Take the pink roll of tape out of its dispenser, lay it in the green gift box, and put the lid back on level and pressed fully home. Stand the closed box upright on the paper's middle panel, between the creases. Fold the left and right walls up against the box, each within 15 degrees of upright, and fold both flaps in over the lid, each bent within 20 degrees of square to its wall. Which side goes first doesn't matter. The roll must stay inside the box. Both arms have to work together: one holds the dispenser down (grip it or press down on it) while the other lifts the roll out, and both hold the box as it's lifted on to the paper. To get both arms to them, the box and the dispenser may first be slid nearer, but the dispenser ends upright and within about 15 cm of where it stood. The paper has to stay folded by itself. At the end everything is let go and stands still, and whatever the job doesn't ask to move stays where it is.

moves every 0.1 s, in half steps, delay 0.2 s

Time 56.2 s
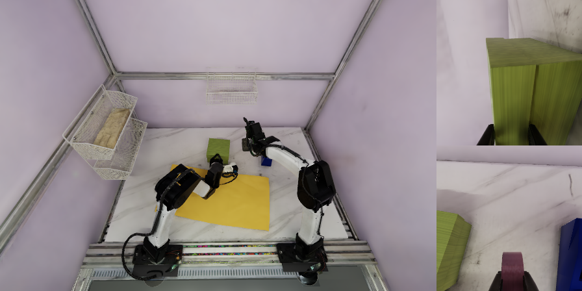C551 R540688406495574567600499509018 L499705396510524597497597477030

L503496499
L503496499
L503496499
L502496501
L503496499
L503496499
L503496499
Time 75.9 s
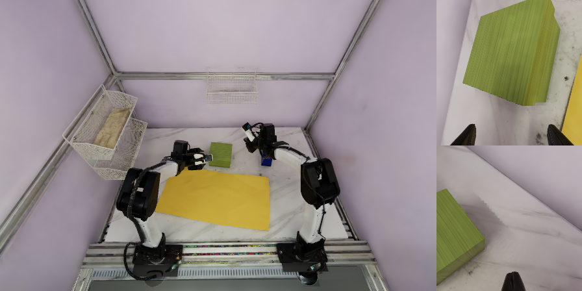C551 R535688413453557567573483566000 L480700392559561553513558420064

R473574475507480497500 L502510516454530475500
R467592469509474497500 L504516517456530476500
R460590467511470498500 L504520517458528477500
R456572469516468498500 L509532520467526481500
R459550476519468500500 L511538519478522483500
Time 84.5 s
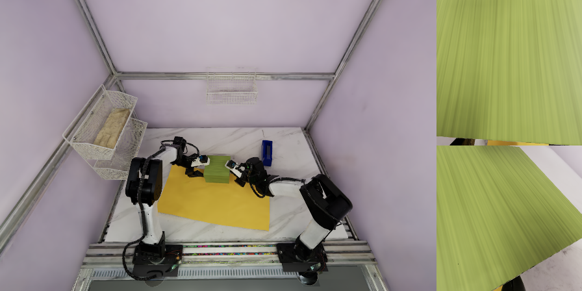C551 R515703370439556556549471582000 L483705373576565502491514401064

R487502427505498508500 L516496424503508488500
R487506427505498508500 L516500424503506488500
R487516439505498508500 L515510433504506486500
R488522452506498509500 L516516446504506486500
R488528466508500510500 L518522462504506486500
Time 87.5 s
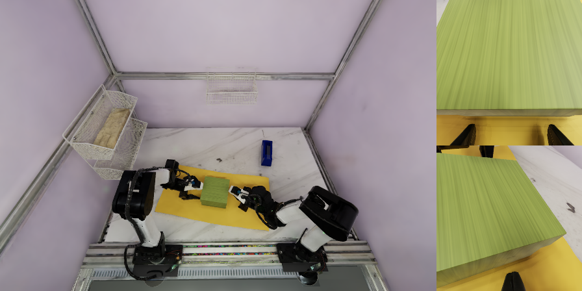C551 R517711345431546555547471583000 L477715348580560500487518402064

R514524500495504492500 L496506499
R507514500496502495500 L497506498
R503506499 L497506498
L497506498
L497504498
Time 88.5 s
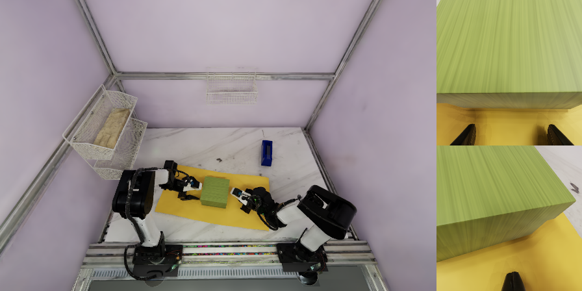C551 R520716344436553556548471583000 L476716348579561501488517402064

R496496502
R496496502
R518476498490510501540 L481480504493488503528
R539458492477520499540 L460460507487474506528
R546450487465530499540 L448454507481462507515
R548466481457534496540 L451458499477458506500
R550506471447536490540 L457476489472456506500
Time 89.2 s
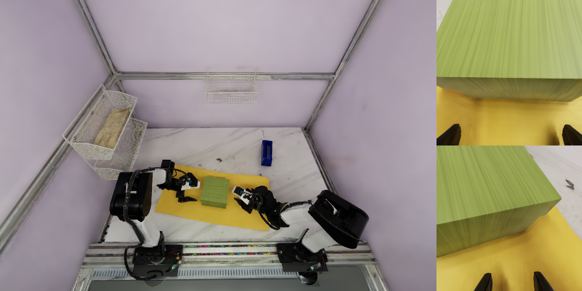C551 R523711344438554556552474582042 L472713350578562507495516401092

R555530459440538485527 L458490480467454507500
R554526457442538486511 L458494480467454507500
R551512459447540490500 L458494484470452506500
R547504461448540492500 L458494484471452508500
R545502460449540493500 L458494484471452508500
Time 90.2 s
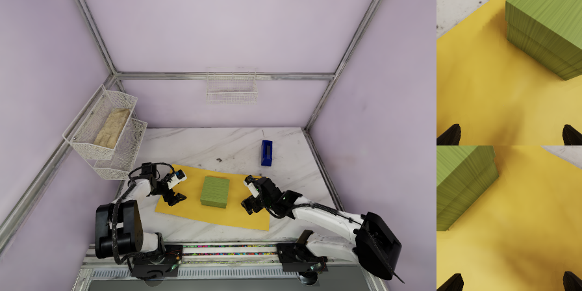C551 R537706335465585539582508556091 L454706347561574529550493414092

R543494452450538496500 L455498481471452508500
R540494450448536495500 L454498482471452508500
R541498448447536494500 L454496482473452509500
R539496447447536494500 L452492486474450507500
R538494446448536495500 L451488487476450508500
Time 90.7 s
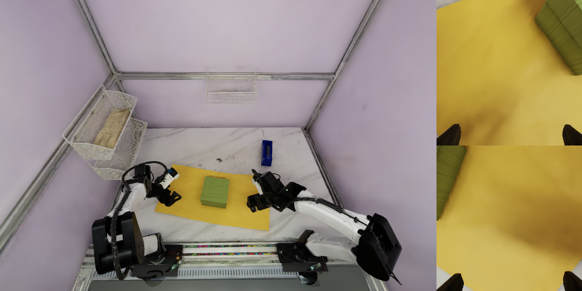C551 R544704330474594523593517532091 L446705343548581533573484433092

R537492447448536495500 L452486490477450509500
R535492446448536495500 L449482493479450510500
R531496449446536496500 L453486496479450510500
R528498449446536496500 L454490497479450510500
R524510451454528497500 L459504497482458510500
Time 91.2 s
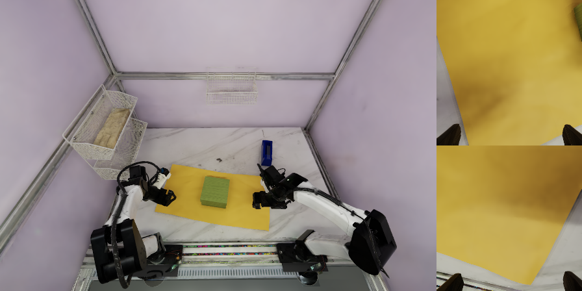C551 R551703325480598503598520505091 L438705340535588532589479460092

R523518453463522498500 L460512500487466508500
R514532459474514500500 L467528503493478507500
R513550461479508499500 L478544505497488505500
R509560468484504499500 L487558506498494503500
R503554481490502501500 L489554510
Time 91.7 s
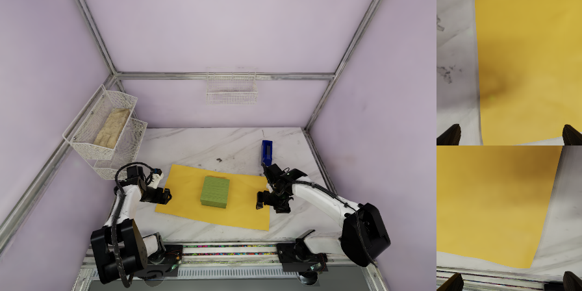C551 R555707321480597487597518486091 L432707338525593529596480482092

R499538490494502501500 L489536517504496505500
R498530492 L489524521508496505500
R499528490 L490522520507498504500
R502530487493502500500 L492524516505498503500
R501528484493502500500 L493524515
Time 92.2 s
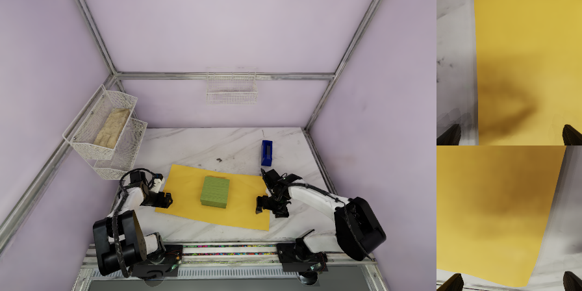C551 R556715319480597485597517485091 L432716337524593527597480483092

R501524484493502500500 L494518513
R502522482493502500500 L492520512
R502522482491502499500 L496526507
R503522481491502499500 L497530505
R503518481491502499500 L497530501
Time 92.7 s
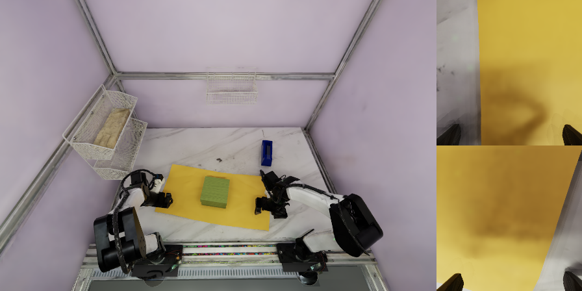C551 R555719320480597485597518485091 L431718339523593530597481483092

R505518477489502498500 L498530496
R505518477489502498500 L500528493494498501500
R505518477489500498500 L501528491493498500500
R505518477489500498500 L502528489491498499500
R505518477489500498500 L502530487491498499500
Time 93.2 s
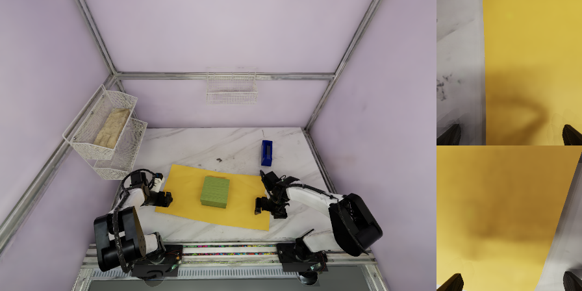C551 R555719320480597486597518485091 L430719340522592533597483483092

R505518477489500498500 L502528487491498499500
R505518477489500498500 L502528487491498499500
R505518477489500498500 L503530485489498498500
R505518477489500498500 L503530485489498498500
R505518477489500498500 L503528485491498499500
R505518477489500498500 L503528485491498499500
R505518477489500498500 L503528485489498498500
R495516478489500498500 L505522484489498498500
R486512481489500498500 L508514484489498498500
R477512485489502498500 L522514481489498498500
R465512484490500501500 L533514479489498498500
R455510488491500503500 L544514476489498498500
R446508491493502507500 L551512476491498496500
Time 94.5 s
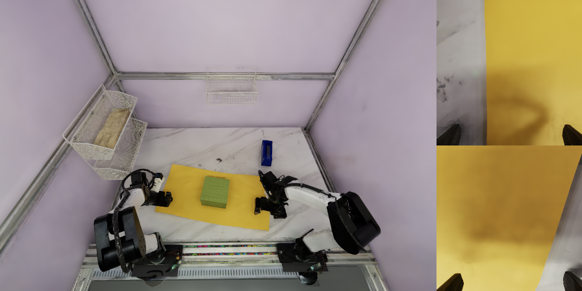C551 R555720320483597485598514484091 L431719341521592533597483483092

R442508493493502510500 L551512476491496496500
R437506497494502513500 L549512477491496496500
R446506498494502513500 L536512481491494496500
R452504500495502511500 L526512481489494498500
R457502501495502511500 L521510483492496497500
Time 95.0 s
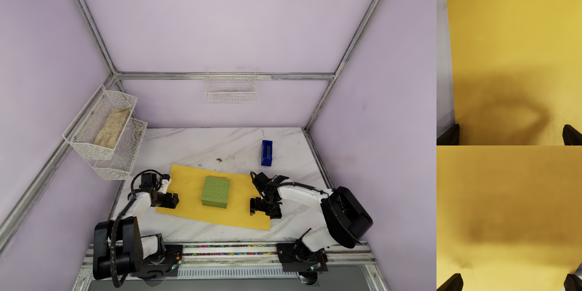C551 R550720319487598483598510484092 L438719339520592533597485482092

R458498499495500511500 L521508483491498499500
R458490499495500504500 L519500481494500506500
R459484497493500496500 L518490483496500514500
R461478501493500488500 L520486484499502521500
R462474507496502483500 L521486485497502522500
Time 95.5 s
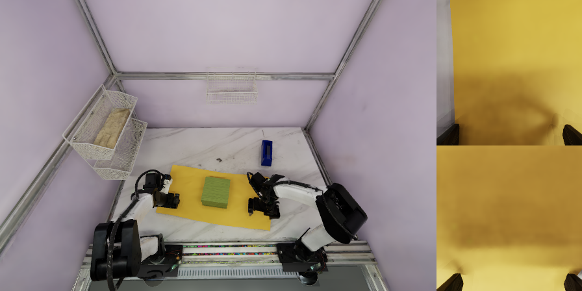C551 R549721319493598480599504483092 L439719339513594533599492485093

R463470509497502486500 L523484484495500518500
R463468509499502490500 L523476486496500514500
R457454511503504507500 L529456488495500497500
R451444509506504520500 L536440492495500482500
R444432509507502538500 L546428492492502464500
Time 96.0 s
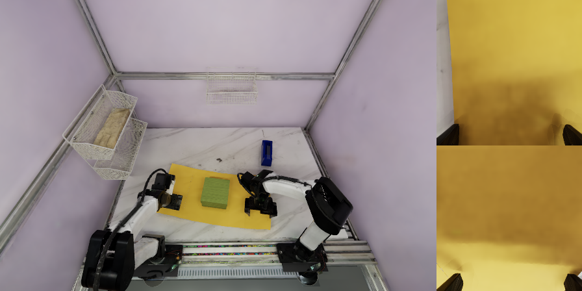C551 R548717319510597476598486484092 L439716337495594534598511484093

R439418506508502550500 L556422491491504451500
R435416508509500560500 L563424488489504443500
R434420507508498565500 L569428483488506437500
R445432505517498559500 L559438483493506441500
R456440502526500552500 L548444486499506442500
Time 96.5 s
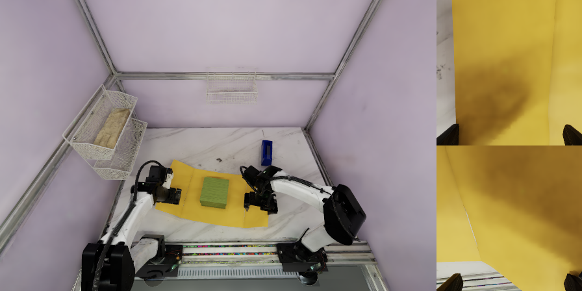C551 R544705320493598481598503482092 L442702338509594533599495488093

R472452499535502545500 L535452487506506447500
R491462496539506535500 L524454489511506450500
R506474494536512526500 L513460494513506458500
R513482494532514516500 L504466501516506468500
R517490496528514511500 L502472504516508475500
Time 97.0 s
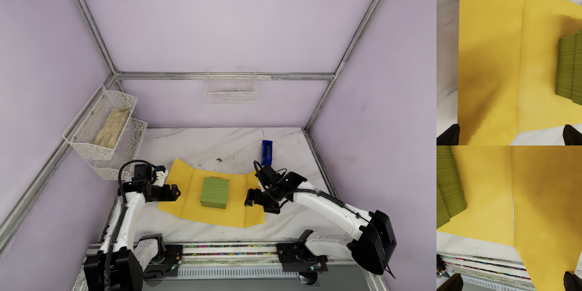C551 R540695321465594502592535484092 L445694336534587536594466492093

R512496500518512505500 L507478504515508481500
R513498502517512504500 L507482504514508485500
R513498502517510504500 L504484505514506485500
R518500498519510503500 L498484503514504485500
R518496498521512504500 L495484504514504485500
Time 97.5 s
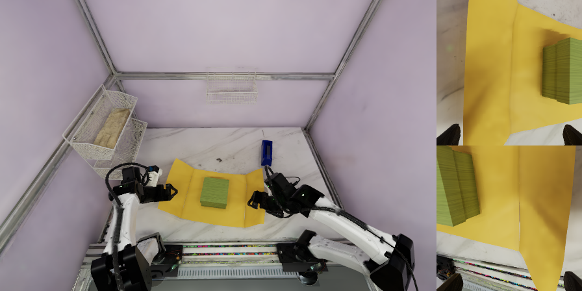C551 R542692320458589519588545485092 L443691336545579542589455491093

R514498500518510502500 L499484504513504487500
R511500502512508500500 L507488504509506489500
R507504504506506499500 L511492502507508493500
R505506503 L511494502503506495500
R504506501 L508496503503506495500
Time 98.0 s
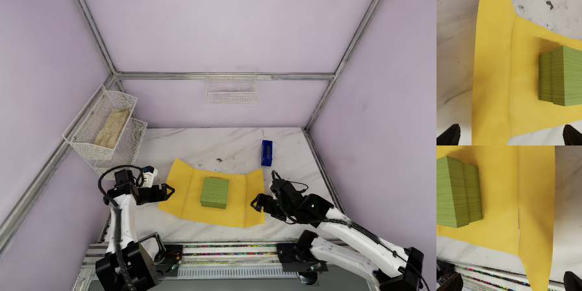C551 R544691319456585530586549486092 L440690337548574547586451490093

R504506501 L508496503503504495500
R503504499 L506496502
L503498502
hold
hold
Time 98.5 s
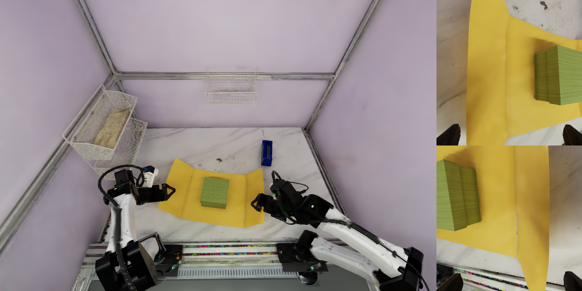C551 R545691319458585531586548485092 L442689337551573547585449487093

hold
hold
R512514522504500505500 L486524500502496494500
R524528544505502510500 L471550498504494483500
R532538561509502515500 L472568496506492476500
R524534566512494518500 L481568500512494474500
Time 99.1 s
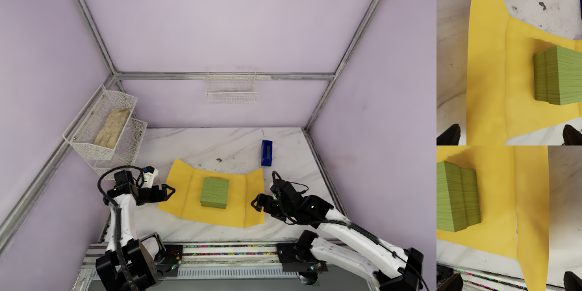C551 R546693321458585532586549483092 L440691337552571547584446489093

R501530565515486524500 L517542506517498478500
R487526568520484527500 L543524514517500478500
R452522552520484532500 L561510516514500478500
R426510540522486536500 L569504519511498476500
R407496533523490539500 L563496520508494477500
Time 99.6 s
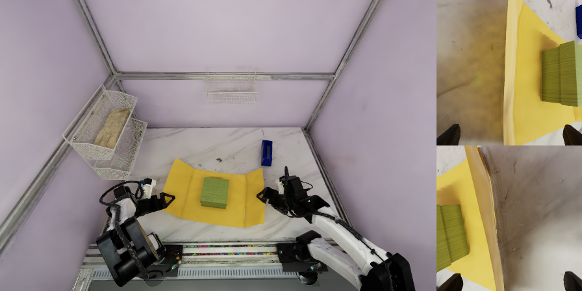C551 R553704333454580538580556478092 L442705334562561550573432494093

R403492532522496540500 L559492524506490476500
R417468532518500535500 L539470528505490482500
R428446530515502529500 L528454527502492487500
R441434521507502519500 L529454514493496488500
R455424518502504508500 L525452514492496490500
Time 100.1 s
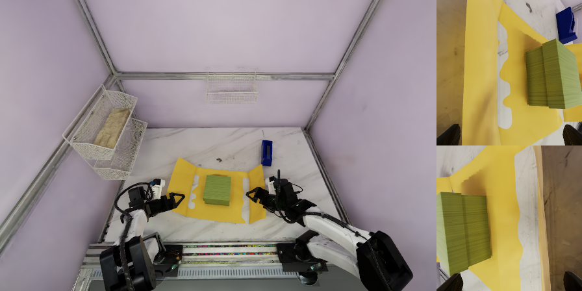C551 R539706337438566542569572489092 L453705336566551555566426489093

R454412520501504506500 L522446524493496496500
R451408521 L521440533496494499500
R444424516 L525440542499492502500
R441440514497504498500 L526442545499490502500
R435454515495504497500 L526444548501488503500
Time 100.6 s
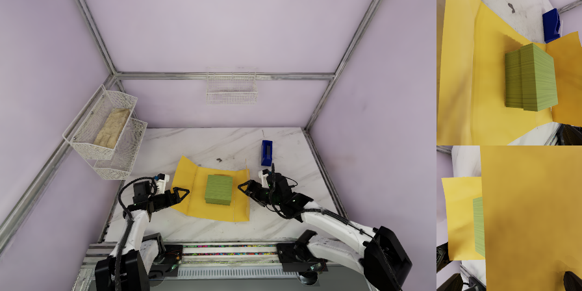C551 R528691339433560544564577492092 L460697338571549551561422490093

R431458517497506498500 L527440551504488505500
R426462521498506499500 L529442550506488506500
R423466524498506499500 L532444547507486504500
R477480516499506502500 L534448543507486504500
R533492507501506503500 L538448541508484503500
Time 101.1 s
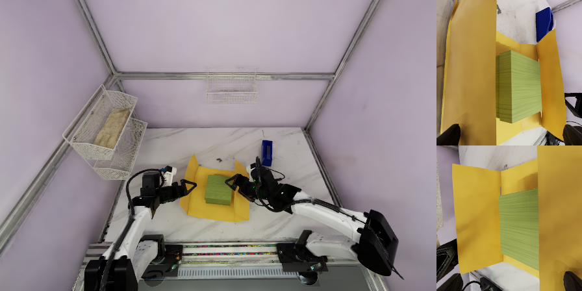C551 R513683341434562542565576491092 L468689342572551548562422491093

R573500497501504503500 L547446538508484503500
R589504491501502506500 L558446533509484501500
R579516485501496506500 L541450529510484499500
R572532480501492503500 L520456527511482498500
R551554481499488502500 L473468528511482498500
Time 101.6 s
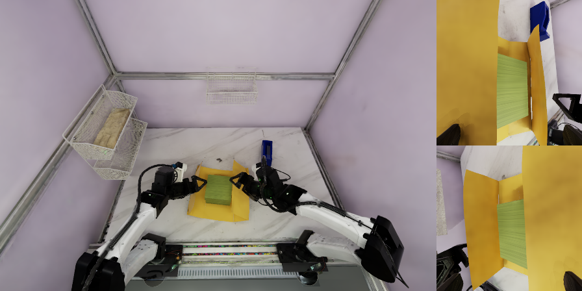C551 R522683342435560547562577488092 L480685343571553546563423491093

R534564484500488500500 L440474523512484496500
R515570488503488502500 L419480514513488494500
R505566496507488504500 L418494497509496497500
R483556508509490508500 L433520483505506496500
R463548517511492512500 L444534476504510498500
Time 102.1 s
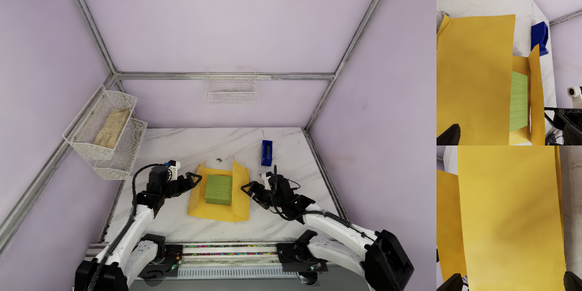C551 R533698338437563544564575484092 L471682347567550555562422496093

R438518522514492516500 L464554472504512498500
R422492525516494523500 L480566473506512499500
R417452529516498530500 L491572477507512500500
R424428532516502534500 L490568489512510503500
R428412534516504541500 L505550515517506504500
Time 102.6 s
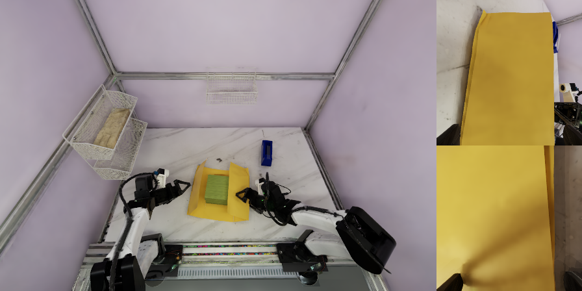C551 R527710337433562541563576487092 L460694341568550553559419500093

R427408536517504547500 L521538537518504502500
R429430532514504548500 L537520557519502500500
R428442530514502548500 L544506572519498500500
R448450526512502536500 L545478570519492496500
R465452520511502526500 L546456561517488492500
